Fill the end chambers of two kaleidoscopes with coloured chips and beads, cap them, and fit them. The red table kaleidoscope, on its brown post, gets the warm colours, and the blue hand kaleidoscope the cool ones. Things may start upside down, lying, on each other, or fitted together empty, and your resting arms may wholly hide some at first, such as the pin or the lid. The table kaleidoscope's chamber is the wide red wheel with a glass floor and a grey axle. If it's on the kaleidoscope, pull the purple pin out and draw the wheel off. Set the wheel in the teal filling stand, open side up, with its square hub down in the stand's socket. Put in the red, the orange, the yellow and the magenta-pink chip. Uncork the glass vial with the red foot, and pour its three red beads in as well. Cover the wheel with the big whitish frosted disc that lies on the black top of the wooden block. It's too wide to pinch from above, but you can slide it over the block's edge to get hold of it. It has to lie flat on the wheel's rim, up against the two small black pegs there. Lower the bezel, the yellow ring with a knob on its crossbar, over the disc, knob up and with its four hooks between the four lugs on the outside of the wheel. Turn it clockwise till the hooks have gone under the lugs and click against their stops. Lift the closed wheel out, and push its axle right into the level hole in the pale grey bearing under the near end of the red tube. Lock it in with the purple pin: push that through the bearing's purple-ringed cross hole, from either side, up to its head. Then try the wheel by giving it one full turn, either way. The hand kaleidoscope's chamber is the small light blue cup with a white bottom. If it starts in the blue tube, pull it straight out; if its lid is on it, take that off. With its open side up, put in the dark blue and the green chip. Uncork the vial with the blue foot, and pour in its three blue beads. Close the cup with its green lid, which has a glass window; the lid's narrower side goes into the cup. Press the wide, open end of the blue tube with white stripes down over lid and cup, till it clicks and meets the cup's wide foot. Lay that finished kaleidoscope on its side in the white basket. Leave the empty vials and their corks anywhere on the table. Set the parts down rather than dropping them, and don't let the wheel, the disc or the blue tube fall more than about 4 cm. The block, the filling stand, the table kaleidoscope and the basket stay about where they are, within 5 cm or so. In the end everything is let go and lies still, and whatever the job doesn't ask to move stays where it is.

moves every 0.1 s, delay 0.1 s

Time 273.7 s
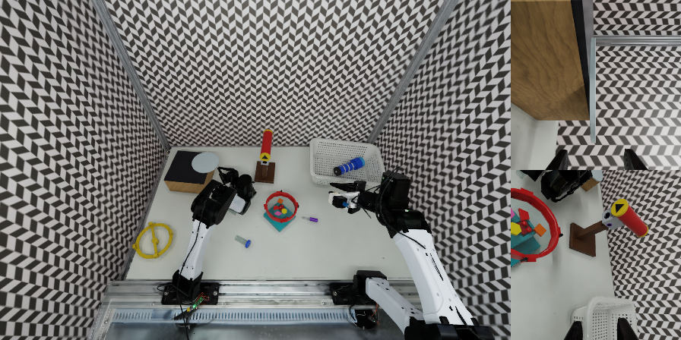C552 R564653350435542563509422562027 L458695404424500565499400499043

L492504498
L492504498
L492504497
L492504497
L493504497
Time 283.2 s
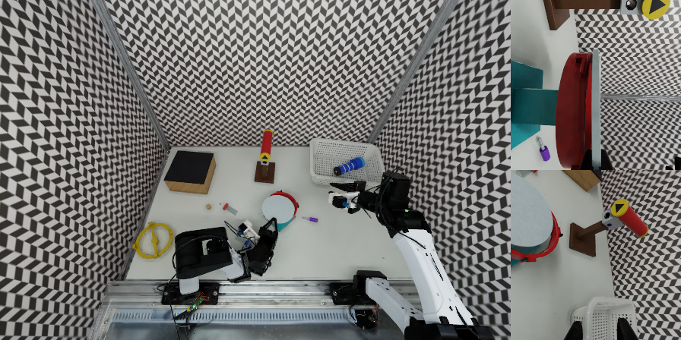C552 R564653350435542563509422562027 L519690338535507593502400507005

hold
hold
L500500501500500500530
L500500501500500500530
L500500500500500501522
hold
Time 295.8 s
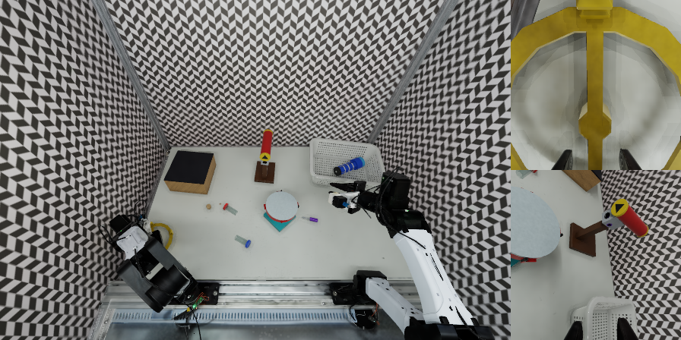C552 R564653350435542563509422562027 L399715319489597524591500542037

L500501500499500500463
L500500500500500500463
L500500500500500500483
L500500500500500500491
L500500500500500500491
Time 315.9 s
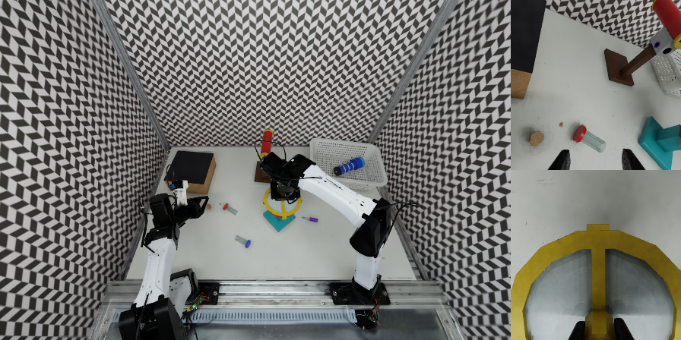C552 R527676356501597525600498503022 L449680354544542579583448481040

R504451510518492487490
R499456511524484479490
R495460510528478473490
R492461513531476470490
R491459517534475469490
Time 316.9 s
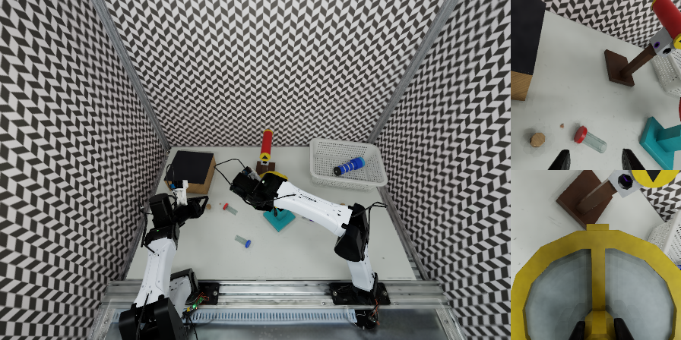C552 R513671361521570569568439541022 L449680354544541580584449480040

R497438514533484488490
R498436513532487491490
R497439512530488492490
R497445510528490493490
R497447508526491494490
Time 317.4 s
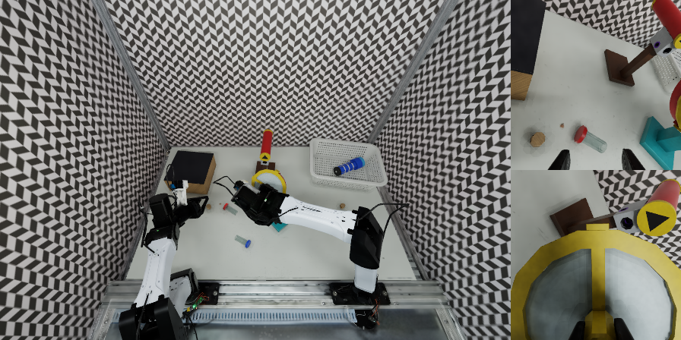C552 R509672364512549586535417542022 L449680354544541580583449480040

R497447507525493497490
R497445506525494499490
R498444506525494501490
R499445505524494502490
R499446505524494502490
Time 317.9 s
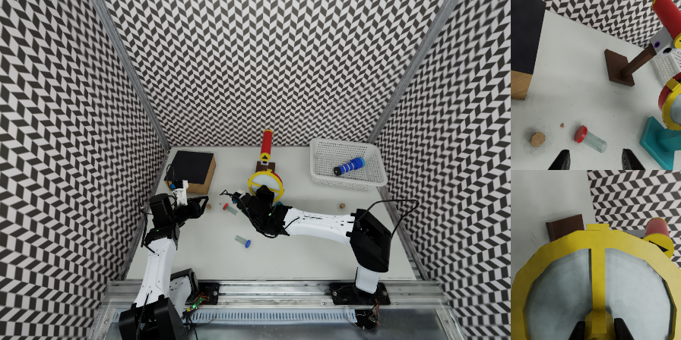C552 R507677365503536593512407535022 L449680354544541580583449480041

R498447505524494503490
R497450506523494504490
R496453506522493504490
R494459506522492504490
R493467505521491503490
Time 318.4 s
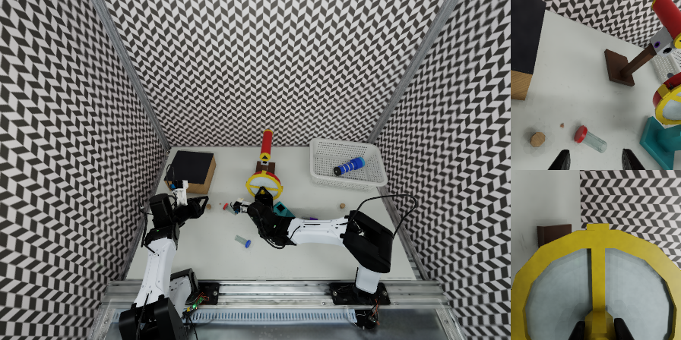C552 R505678365494523597495403523022 L449680354544541580583449480041

R493479506519491499490
R493487507517491496490
R496480514515494499490
R499470521513496503490
R501458524512499509490
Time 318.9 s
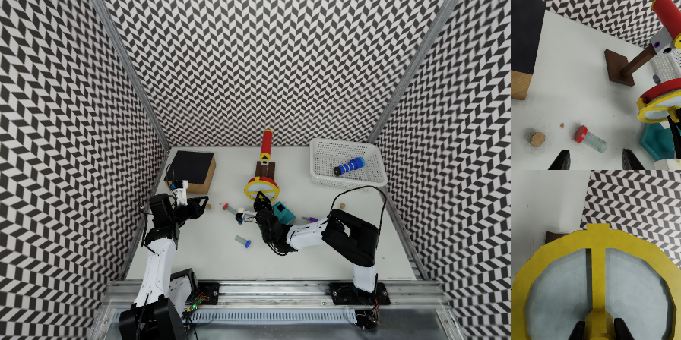C552 R503689366484517597474404512022 L449680354544541580583449480041

R502453524512500513490
R498453516511501514490
R495454510510500514490
R493453507510500515490
R494451506510500515490
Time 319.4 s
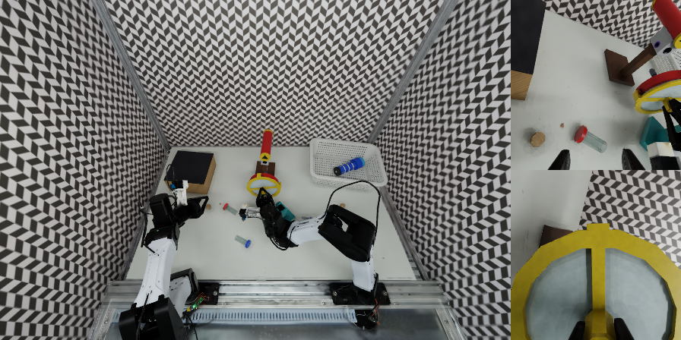C552 R506690372484516597471405511022 L449680354544541580583449480041

R494451506510501515490
R494451506510501515490
R495454505510501515490
R499462503508501513490
R502471501506501509490
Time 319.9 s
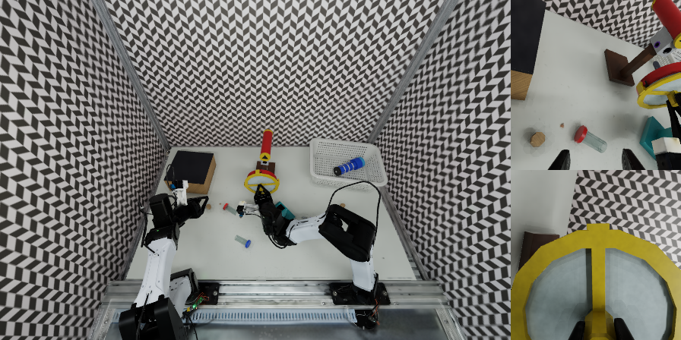C552 R503684373482509598478403505022 L449680354544541580583449480041

R502479500504501506490
R502486500502501504490
R502495501
R501501500
R500504500
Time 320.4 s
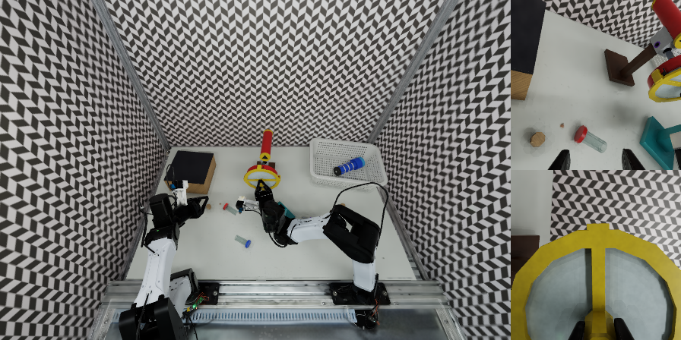C552 R504677373483504598484401502022 L449680354544541580583449480041

R500504500
R500504500
R500504500
R500504500
R500504500
R500504500
R500503500
R500502500
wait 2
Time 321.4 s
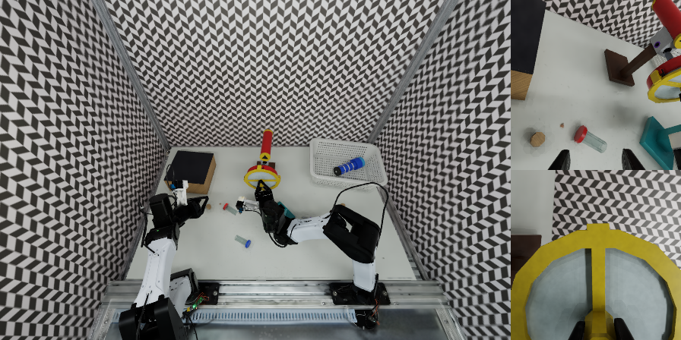C552 R504678373483505598484401503022 L449680354544541580583448481041

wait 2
R500500502
R501500503
R501499504501501500490
R500499504
R499499503
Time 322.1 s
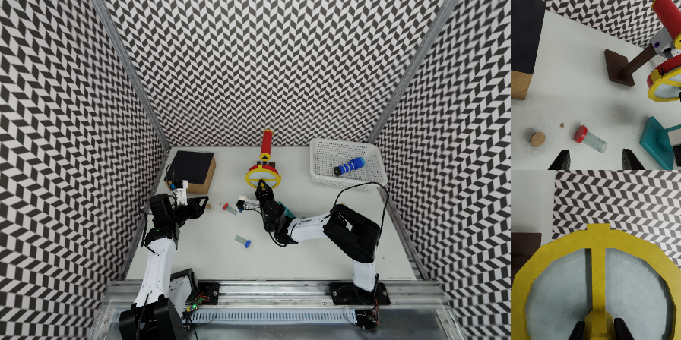C552 R505678374484505599484401503022 L449680354544541580583448481041

R498499502
R498500503
R497500505501500500490
R497500506501501501490
R497501507
R497504507
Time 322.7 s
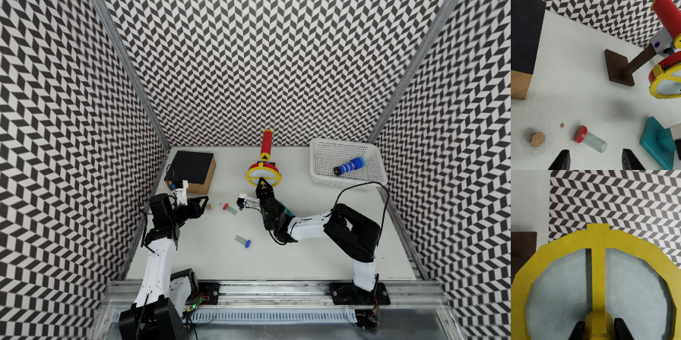C552 R505676375485504599485401502022 L449680354544541580583448481041

R497505508
R497505507
R497504506
R497504505
R497503505
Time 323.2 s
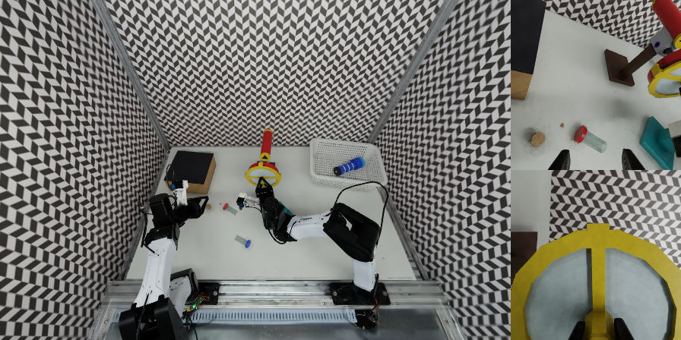C552 R505677376485505599485401503022 L449680354544541580583448481041

R497503505
R497503503
R498501501
R498501499
R498501498
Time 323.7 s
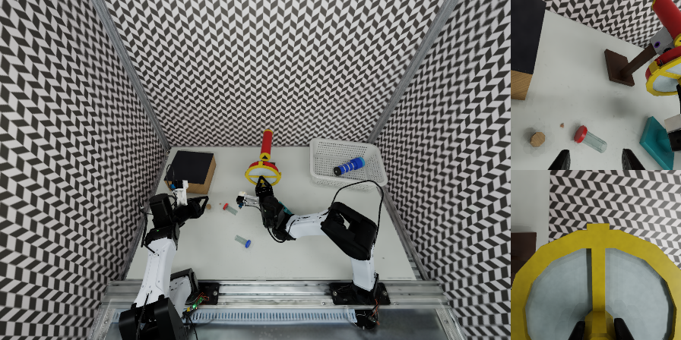C552 R505677378486504599485401502022 L449680354544541580583448481041

R499501498
R499501498
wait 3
R501501502500499500490
R501501504500497500490
R501501506500496500490
R500501507500495500490
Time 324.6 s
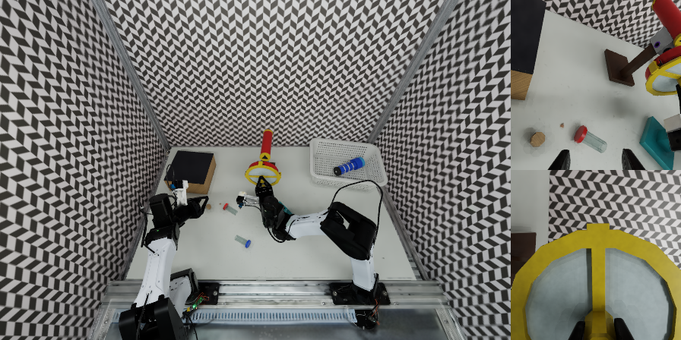C552 R505677378485504599485401502022 L449680354544541580583448481041

R499501508500496500490
R499501507500497500490
R498501506
R498501507
R498500509
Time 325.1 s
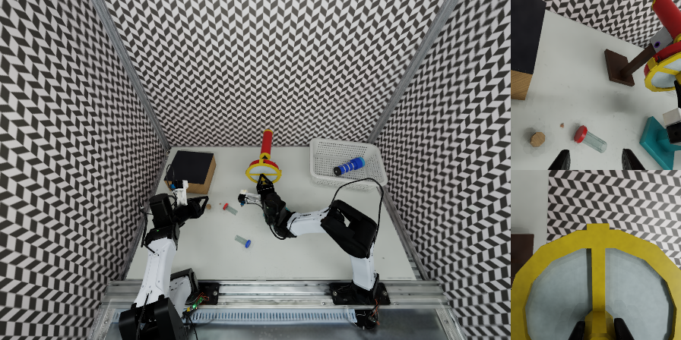C552 R505678381483504598485401501022 L449680354544541580583448481041

R498500509
R498500509
R498500510
R497500508
R498500509
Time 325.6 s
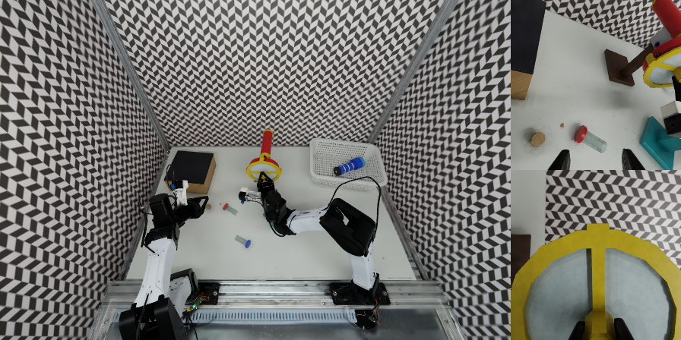C552 R506678384483503599486401501022 L449680354544541580583448481041

R498500509
R499500510
R500500510
R499500508
R498500505
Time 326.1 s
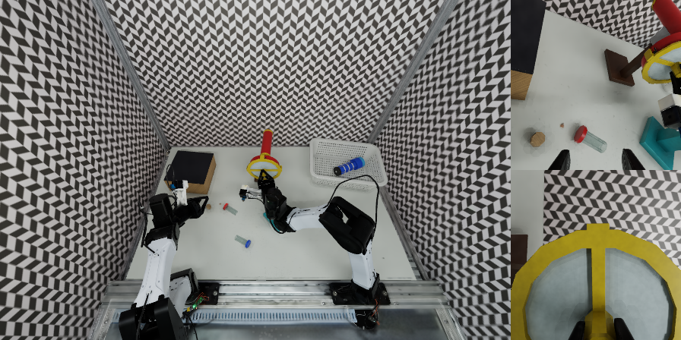C552 R506678387482503598486401501022 L449680354544541580583448481041

R498501503
R498500503
R498500503
R498500503
R498500503
R499500502
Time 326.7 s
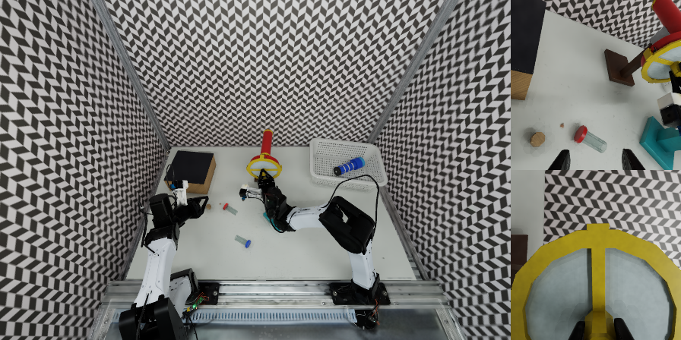C552 R506678387482504598485401501022 L449680354544541580583448481041

R499500502
hold
hold
hold
hold
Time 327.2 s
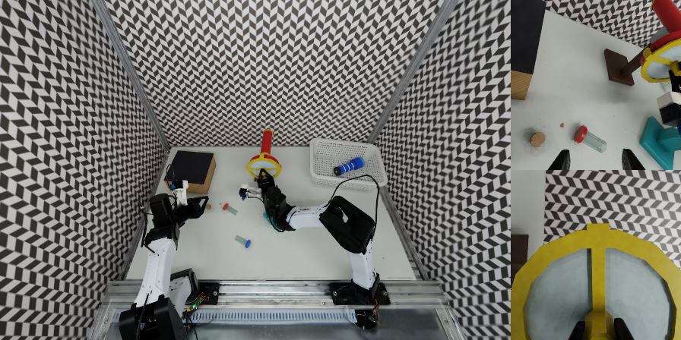C552 R506678388482504598485401502022 L449680354544541580583448481041

hold
hold
hold
R499500500500500500536
R499500500500500500536
R500501499500501500529
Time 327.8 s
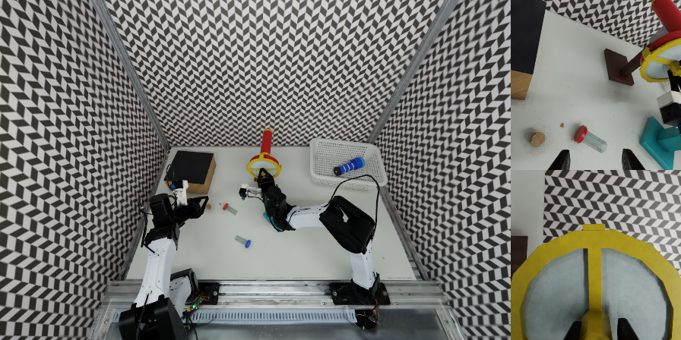C552 R505674389480501598488401499056 L449680354544541580583448481041

R504514496497502496500
R505516496497502496500
R505516496497502496500
R504514496497502496500
R505515489497502495500
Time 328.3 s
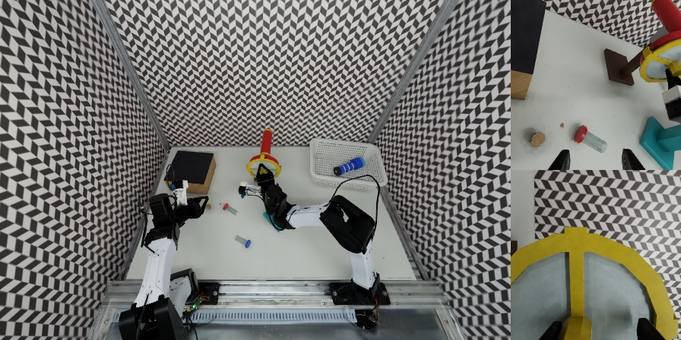C552 R505675389481501598488401499057 L449680354544541580583448481041

R507516481496502495500
R506521466491498493500 L502490512506493497500
R504519454487493493500 L505481523512486494500
R520504454478490504500 L525478529513482480500
R536498459470489514500 L540474530513478467500
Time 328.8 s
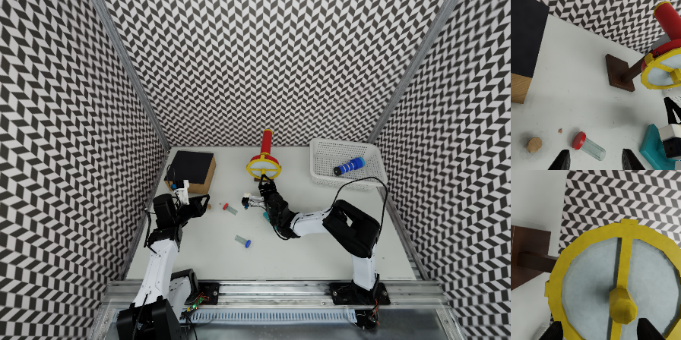C552 R509683376478514596480402510057 L453680357541537584582445484041

R547494464463489523496 L549474530511476457500
R551496466458489527500 L548474530509474451500
R548507463454487526495 L544476531507471449500
R543516457451483525500 L542476530507470448500
R542524453450481525500 L543479529506471449500
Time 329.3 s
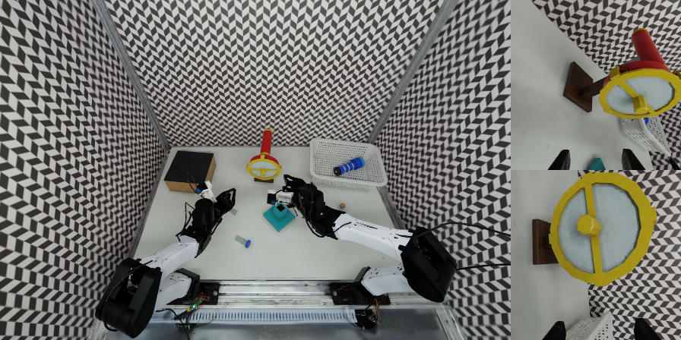C552 R530670369462533586509409539052 L479683364538522590555416497041

R541525450450481526500 L545476530506472450500
R541532450451482526495 L544469530508474453500
R541536450452482527495 L541471526508477456500
R538544454456483526500 L531478519506481463500
R535549457461484526500 L525486515504485470500
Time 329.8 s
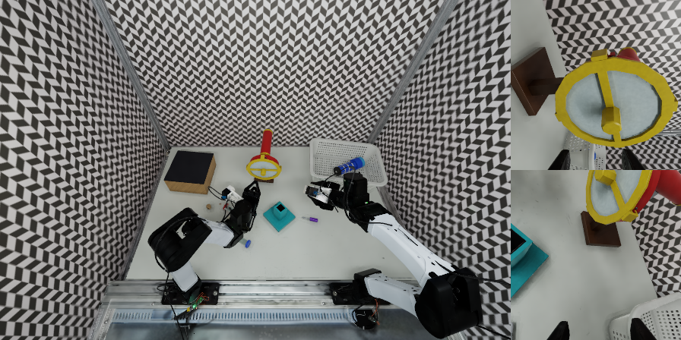C552 R558676361440555559531448580047 L504681374520505598505400505041

R526559459466484524500 L516490510502489478500
R521566460470485522500 L511493507502492484500
R514561463475486520500 L506496504501495490500
R511552467480487519500 L504499502501497495500
R507536473487489516500 L504500501500498497500
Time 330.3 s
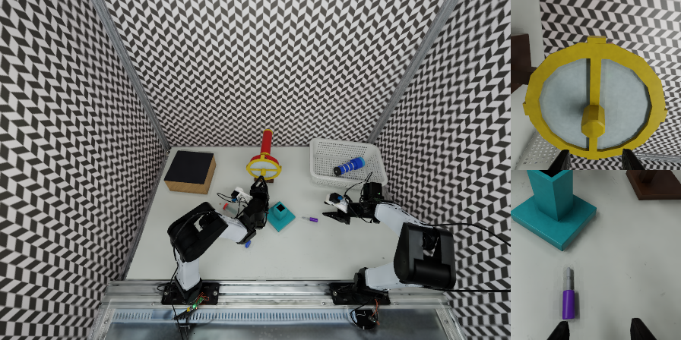C552 R572702355426559533531486594047 L508678377511501599487401502041

R505524480491491514500 L505500501
R501508488496493512500 L506500501
R499500491497495510500 L506500501
R495494490497497509500 L505501500
R493491490496499509500 L503502500
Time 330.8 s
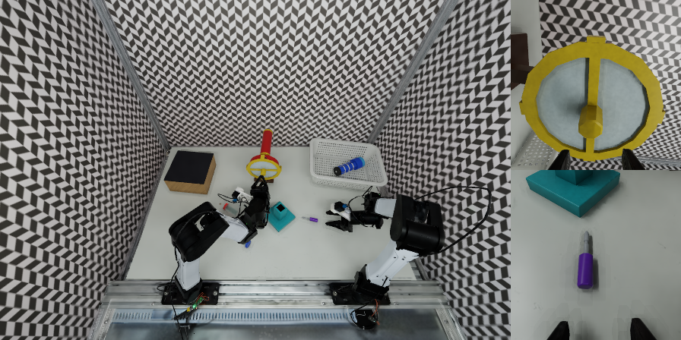C552 R577714351420555523524494597047 L509677377510500599484401502041

R493490491495500509500
R493491491494500509500
R493491491494500508500
R493491490493500508500
R494492491494500507500
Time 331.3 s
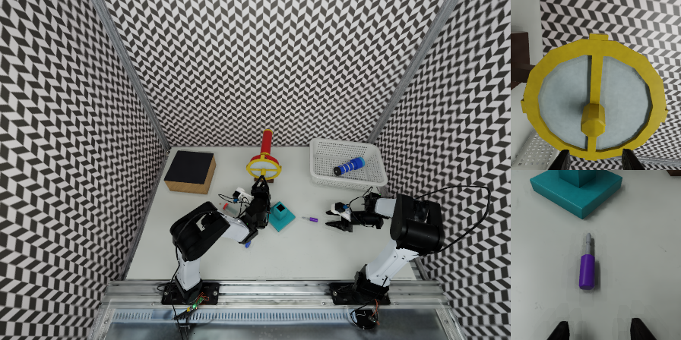C552 R577713351419553523523494597047 L509678377510500600484401502041

R495494492494501506500
R496497493495500504500
R497499495496500502500
R499500497
hold
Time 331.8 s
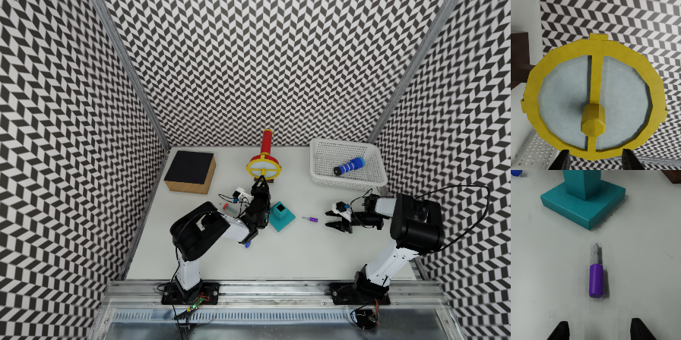C552 R575712349415549520523500597047 L509678377510500600484401502041

hold
hold
hold
R493503505502500499500 L500501508501501503508
R486506509504500499500 L500501516502502505508
R482508509504500499500 L500502521502502506510
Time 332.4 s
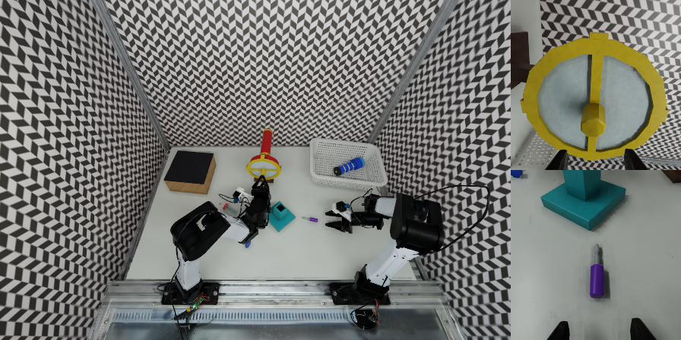C552 R575712350416550521524499597047 L510678378510500599485401502048

R480509506 L498501522502502506506
R484506507 L499499518502502504500
R487504508 L502498515502502503500
R488504507 L502498513501501502500
R488504506 L501498514
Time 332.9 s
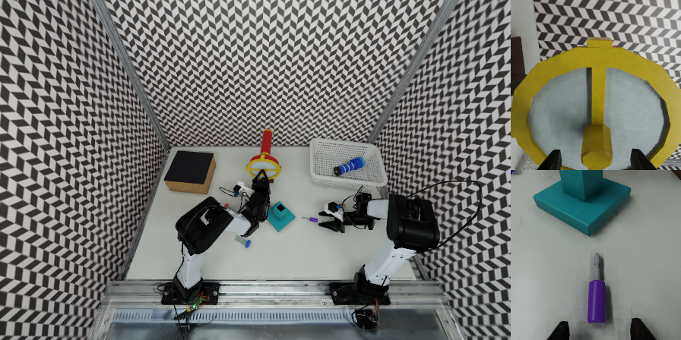C552 R569716351416550520523499597047 L510679385511499599488401500053

R488504505501501500500 L499499510
R488505504 L498501507
R490506502500501500500 L498504503500501503500
R492508499499501500500 L499504502500501503500
R495507499 L498503502
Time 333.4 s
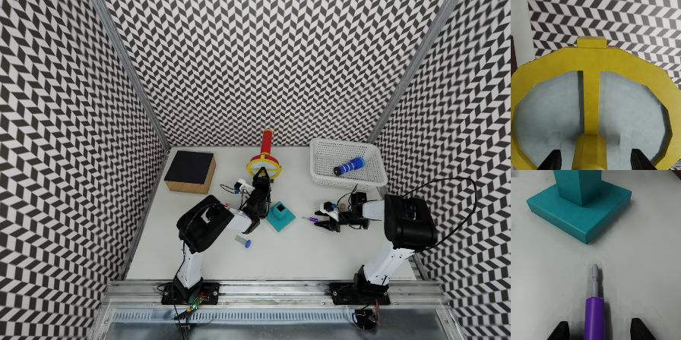C552 R565717352416549521523499597047 L510678387511498599488401500053

R497506499 L498501502
R498504499 L498500502
R497504498
R497504498
R497504498
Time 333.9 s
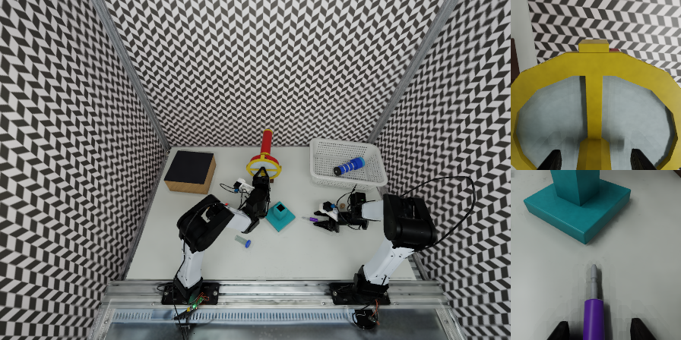C552 R564718352416549521524500597047 L510678388512499599491400500053

R498503498
R499502500
R500502500500500499460 L499501500500500500460
R500501500500500499460 L499501499500500500460
R501502500500500499473 L499501499499500500463
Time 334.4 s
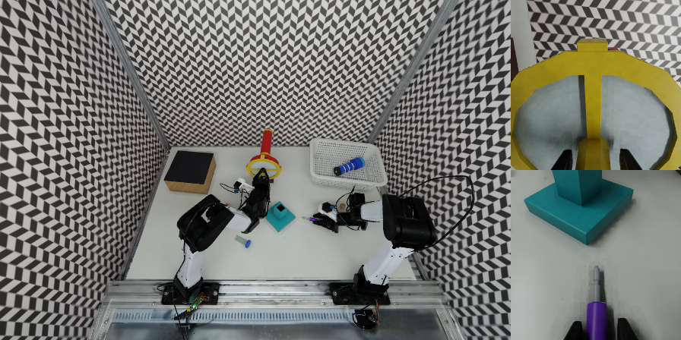C552 R564718352415549521524500597021 L510678388512498599491400500029

R501501499500500500486 L499500499500500500479
R501501499500500500486 L499500499500500500479
R501501499500500500486 L499500499500500500479
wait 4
R501493494496500500490
R501486489492500501490
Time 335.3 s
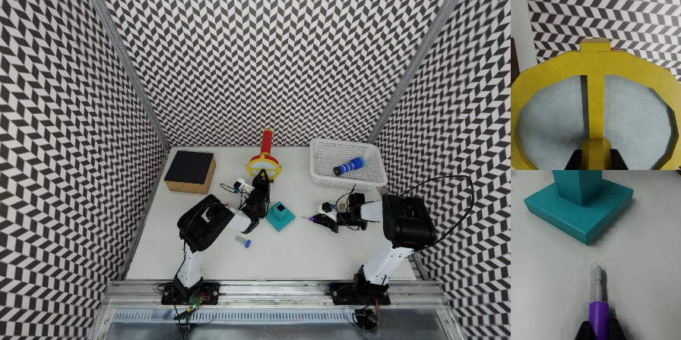C552 R564718352415549521524500597014 L510678388512498599490400499021

R502468495493500501490
R504450506497499500490
R501432529503498500490
R496424542504497500490
R488429549501497501490
